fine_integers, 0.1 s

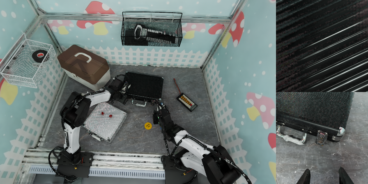R 287 -176 90, 80 17 -58, 21 -98 0, 40. L 424 64 16, 42 -25 -87, -56 -83 -3, 72. Camera -108 -49 945, 53 1 -85, 4 -100 2
28740,-17568,8988,-26938,-2878,-13885,4037,42400,6443,1632,27974,-8597,7390,7220

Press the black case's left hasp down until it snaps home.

28743,-17541,8999,-26940,-2879,-13884,4036,42204,6473,1632,27908,-8284,7245,5544
